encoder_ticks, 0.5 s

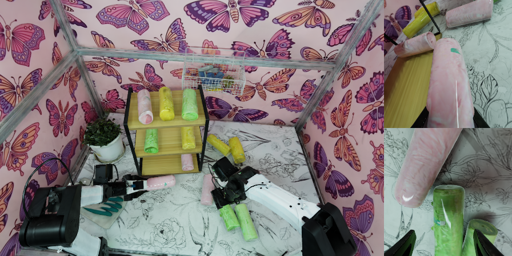R joints 38 89 61 -52 3 14, 242 -126 86, 16 7 -98, 41 -91 0, 69. L joints 8 88 26 5 57 82, 286 203 62, 42 -79 -44, -87 -22 -44, 38. Camera -102 2 882, 67 3 -75, 7 -100 3
2486,3058,2737,1459,2086,2207,69,2140,3050,2340,2107,2702,2979,38

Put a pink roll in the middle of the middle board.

2486,3058,2737,1459,2086,2207,69,2008,2704,2157,2213,2611,2675,24
